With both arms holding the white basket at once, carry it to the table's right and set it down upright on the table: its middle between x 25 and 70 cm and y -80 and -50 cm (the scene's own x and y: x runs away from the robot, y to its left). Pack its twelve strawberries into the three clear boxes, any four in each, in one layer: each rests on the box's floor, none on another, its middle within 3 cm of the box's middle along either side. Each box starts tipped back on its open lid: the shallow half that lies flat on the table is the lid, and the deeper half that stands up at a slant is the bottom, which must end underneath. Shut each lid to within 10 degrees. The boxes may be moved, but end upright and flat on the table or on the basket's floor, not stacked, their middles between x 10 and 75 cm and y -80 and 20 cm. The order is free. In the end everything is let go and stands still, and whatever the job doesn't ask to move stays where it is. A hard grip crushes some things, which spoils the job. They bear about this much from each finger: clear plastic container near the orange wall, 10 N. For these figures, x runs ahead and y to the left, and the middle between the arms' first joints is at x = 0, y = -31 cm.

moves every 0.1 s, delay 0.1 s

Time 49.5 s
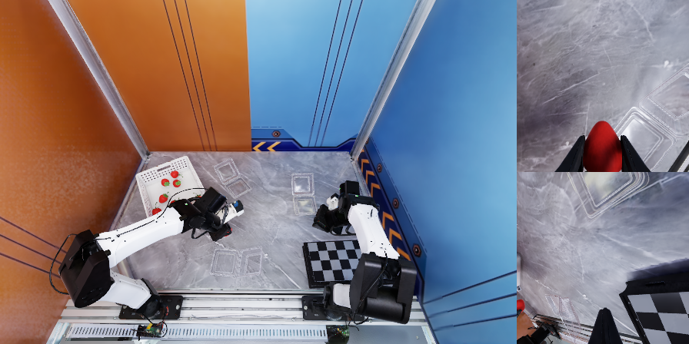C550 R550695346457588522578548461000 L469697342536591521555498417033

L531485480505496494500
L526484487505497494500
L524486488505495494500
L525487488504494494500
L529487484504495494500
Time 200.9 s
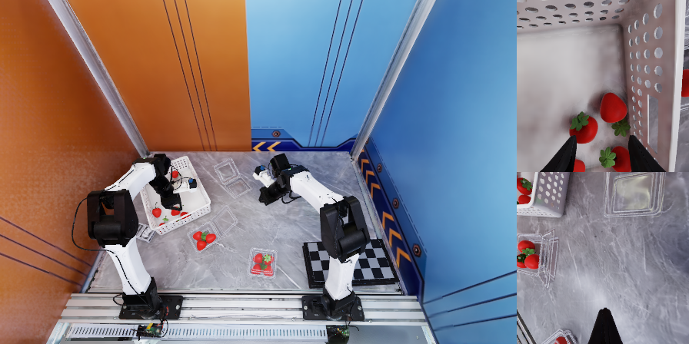C550 R499694374446583512570536562000 L413704374522598496538488409049

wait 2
L503509499499503498500
L506519497498506496500
L507527496497508494500
L508530498497510494500
L507525502500507495500
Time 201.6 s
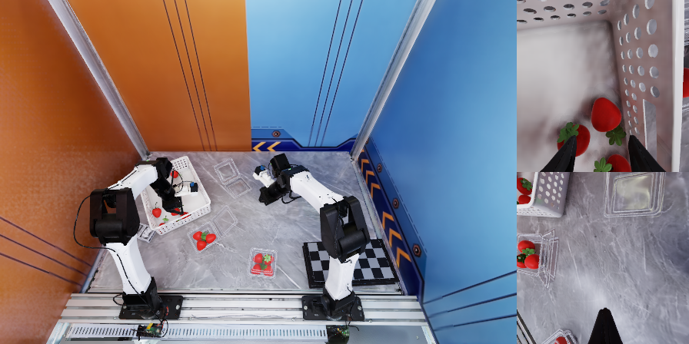C550 R499694374446583512570536562000 L415711371525596489532481407049

L506520504502505497500
L506517504503503498500
L506517506504502499500
L505513506503501499500
L504508506503501499500
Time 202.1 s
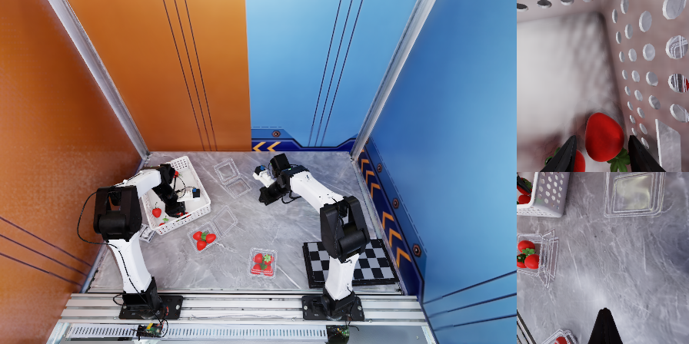C550 R499694374446583512570536562000 L415718370527595488529479407049

L503504506
L503503505
L503502504502501500495
L503502504502501500495
L502502503501501500494
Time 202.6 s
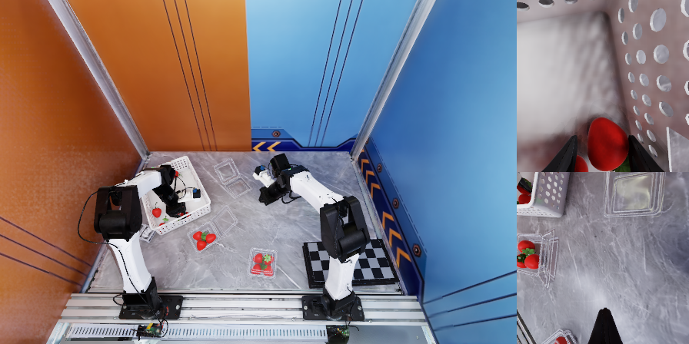C550 R499694374446583512570536562000 L416718371528596490529481406045

L502502502501501500494
L502501501500500500494
L501501500500500500494
L500500500500500500494
L500500499500500500494
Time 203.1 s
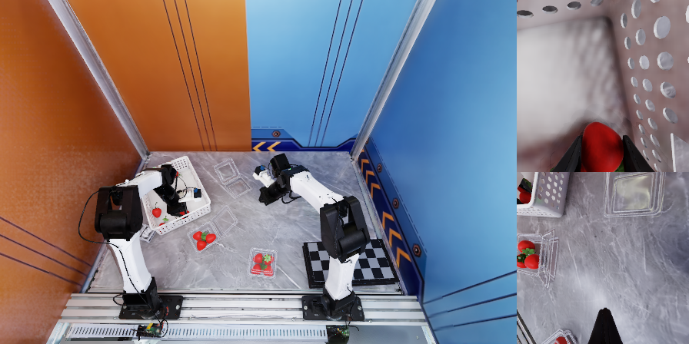C550 R499694374446583512570536562000 L416719372528596490529482406036

L500500499499500500494
L500500499499500500494
L500500499500500500495
L500500499500500500495
L500499500500500500507
hold
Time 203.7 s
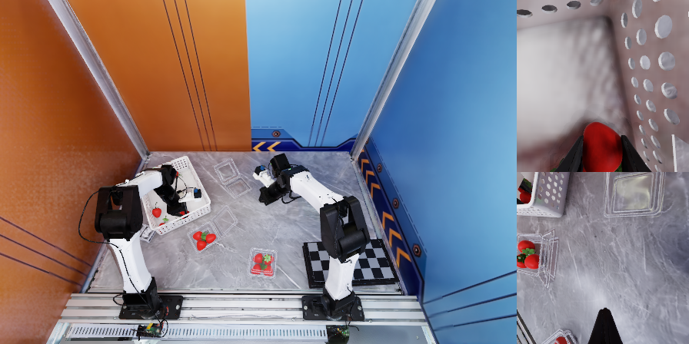C550 R499694374446583512570536562000 L416719371528596490529482406033

L496485501
L492472502
L488450503
L485433505
L489426497501498500500
